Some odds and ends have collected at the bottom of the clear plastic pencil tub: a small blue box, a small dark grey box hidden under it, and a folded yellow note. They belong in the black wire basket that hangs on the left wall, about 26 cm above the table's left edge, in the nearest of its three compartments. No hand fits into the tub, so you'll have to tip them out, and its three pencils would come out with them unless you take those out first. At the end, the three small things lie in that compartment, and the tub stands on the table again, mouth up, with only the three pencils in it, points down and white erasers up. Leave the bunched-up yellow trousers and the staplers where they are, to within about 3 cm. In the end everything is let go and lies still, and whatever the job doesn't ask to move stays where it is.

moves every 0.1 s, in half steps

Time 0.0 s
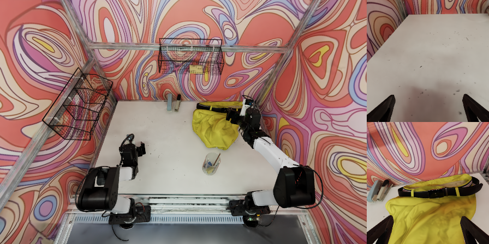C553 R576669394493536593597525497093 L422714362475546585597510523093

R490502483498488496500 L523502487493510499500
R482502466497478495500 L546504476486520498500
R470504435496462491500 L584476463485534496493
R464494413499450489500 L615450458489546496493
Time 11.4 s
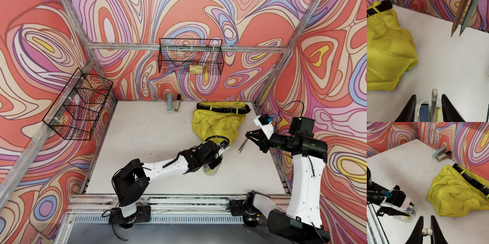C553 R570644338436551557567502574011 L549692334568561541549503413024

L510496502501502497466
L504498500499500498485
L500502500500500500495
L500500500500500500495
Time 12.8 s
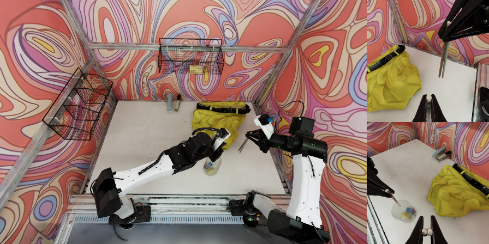C553 R570644338436551557567502574011 L546652331582533547550502413005

L402416479486496498495
L362490482466494527495
L327542492452488549495
L311580497443486562495
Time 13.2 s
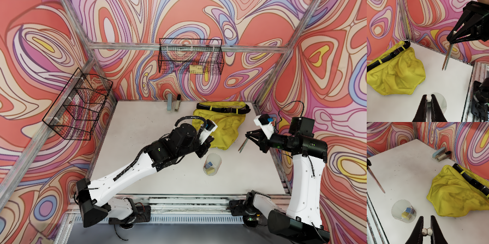C553 R570644338436551557567502574011 L527645332576544547554497416005

L312600494437484569495
L336628494434484572495
L360648492433482575495
L384672492431482576495
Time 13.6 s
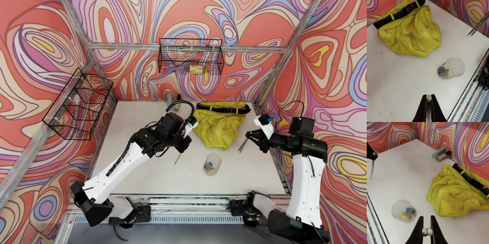C553 R570644338436551557567502574011 L505659336553576538565493424005

L395678491434478577495
L397670490436478576495
L398654490439476572495
L403648496441474569495
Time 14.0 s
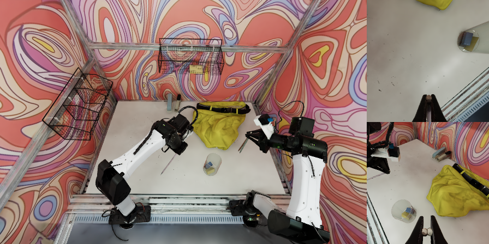C553 R570644338436551557567502574011 L495687338518597513574495433005

L409646498443474568495
L428636502456478553495
L447626505469482538495
L462592500483488521495
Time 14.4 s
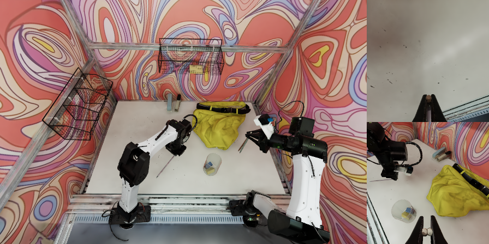C553 R570644338436551557567502574011 L488710341495600493580500440005

L472570497492492512495
L473570490493492510495
L474576488493494508495
L476570476489496509495
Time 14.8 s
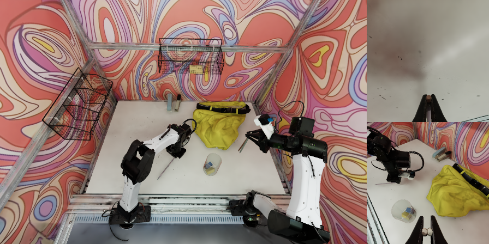C553 R570644338436551557567502574011 L488721342494600493580501440005

L479556468486498509495
L480530472487498506495
L481514473489498505495
L477508473488498508495
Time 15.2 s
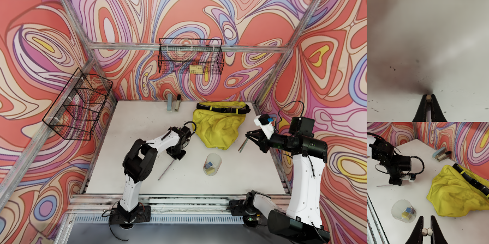C553 R570644338436551557567502574011 L488726342494600493580501440005

L475508470486498509495
L474508468486498509495
L472506469486498509495
L479506472488498508495
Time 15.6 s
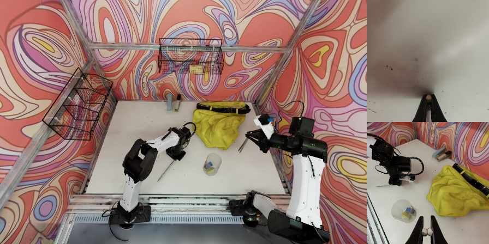C553 R570644338436551557567502574011 L487727341493599491580501440005

L484500479490498507495
L488498488494498505495
L492498493
L497500497
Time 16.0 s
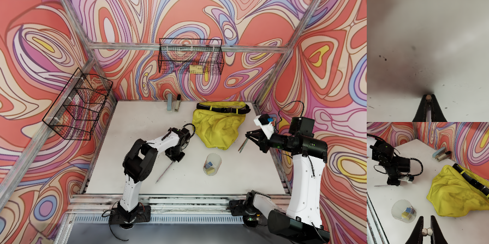C553 R570644338436551557567502574011 L486726338490599488580500440005

hold
hold
hold
L499500503502500499517
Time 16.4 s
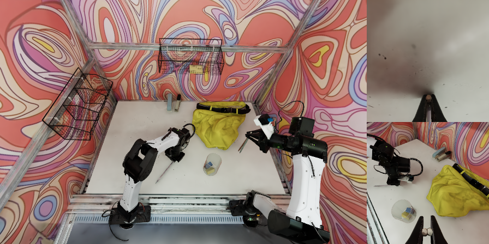C553 R570644338436551557567502574011 L486726338490599488581501441006

L499500503502500499517
L499500503502500499514
hold
hold
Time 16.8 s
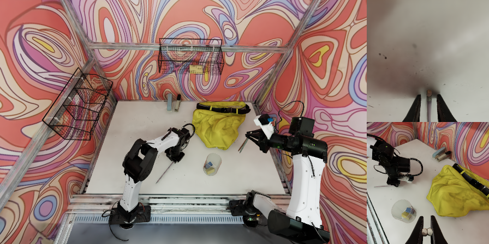C553 R570644338436551557567502574011 L485727338490599487581501441021

hold
L500468500
L498436496499500498500
L519402498512506483500
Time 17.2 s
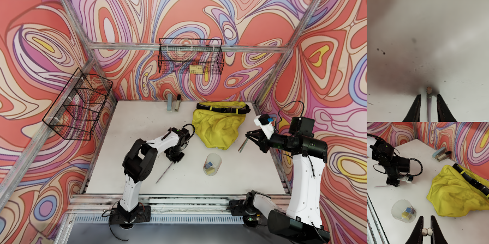C553 R570644338436551557567502574011 L485725337489598486581500441021

L541374508526510466500
L569370512550518442500
L589384512565524426500
L590412498569528424500
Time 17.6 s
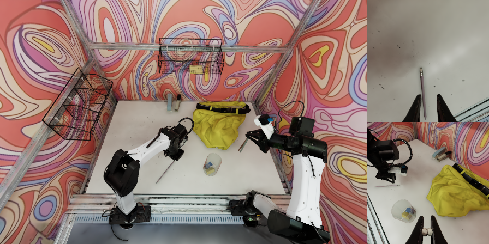C553 R570644338436551557567502574011 L490709337513599507578494437021

L597420500570528424500
L597418504574526422500
L596408507577526418500
L597394504580524415506
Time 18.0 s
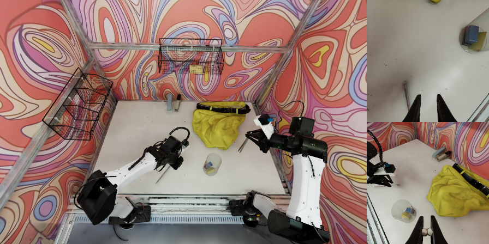C553 R570644338436551557567502574011 L497705331544585530568491427023

L597382501582522414506
L599374494581518412515
L595370487580516410512
L592386484571512419525
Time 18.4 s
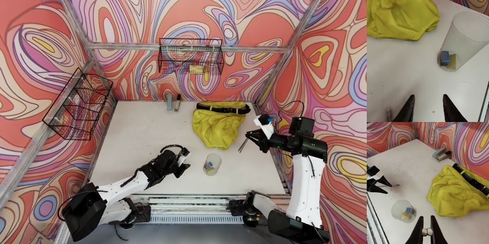C553 R570644338436551557567502574011 L507701326570556545558493418042

L586398485562508430518
L586396485556506435531
L581398480551504439522
L580416483543504445526
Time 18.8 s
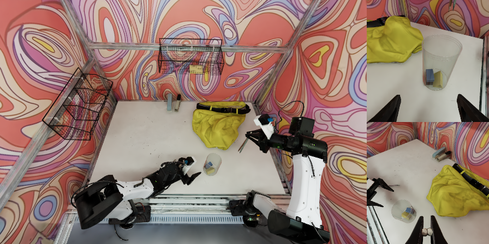C553 R570644338436551557567502574011 L519700320582532547551498414080

L583434488539506451515
L562468505524502467508
L542486516515498480500
L531460519513498481500
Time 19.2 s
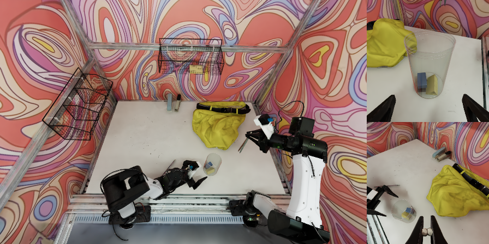C553 R570644338436551557567502574011 L525707319584527547549500413091

L526442514514498478500
L522438510514500478500
L519444507513500481500
L517448508511500482500
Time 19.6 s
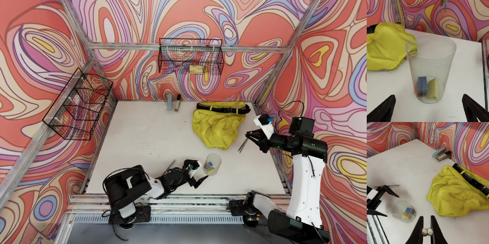C553 R570644338436551557567502574011 L526705320584524548549500413091

L518452505510500484500
L513456505510500484500
L510470502508500490500
L505482497504500494500
